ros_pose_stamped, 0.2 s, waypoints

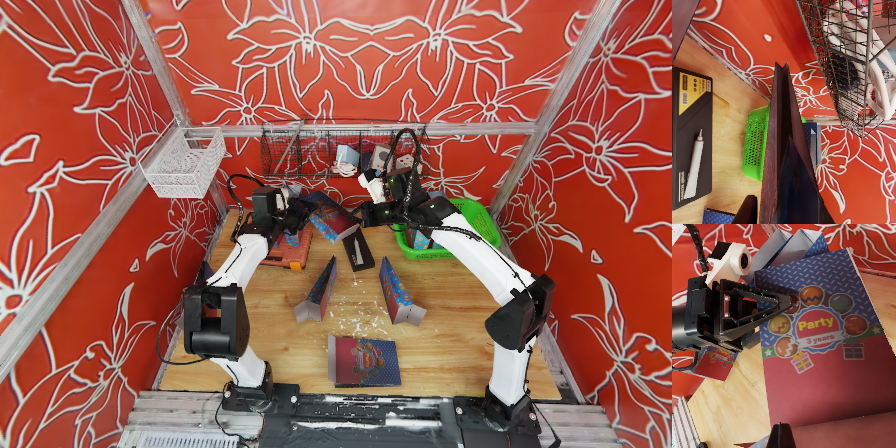R 389 77 323, 35 79 -50, 60 -60 -53, 0. L 461 197 269, 71 -62 -34, 10 -39 92, 27. Camera -151 72 881, 67 6 -74, 7 -100 -2
right_pose: {position: {x: 0.3894, y: 0.0773, z: 0.3228}, orientation: {x: -0.839, y: -0.213, z: -0.311, w: 0.393}}
right_gripper: {position: 0.0000}
left_pose: {position: {x: 0.4611, y: 0.1975, z: 0.2689}, orientation: {x: 0.779, y: 0.252, z: 0.297, w: 0.492}}
left_gripper: {position: 0.0275}

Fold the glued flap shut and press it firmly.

right_pose: {position: {x: 0.3847, y: 0.0852, z: 0.3090}, orientation: {x: -0.830, y: -0.212, z: -0.323, w: 0.402}}
left_pose: {position: {x: 0.4610, y: 0.1983, z: 0.2682}, orientation: {x: 0.779, y: 0.253, z: 0.297, w: 0.491}}
left_gripper: {position: 0.0238}
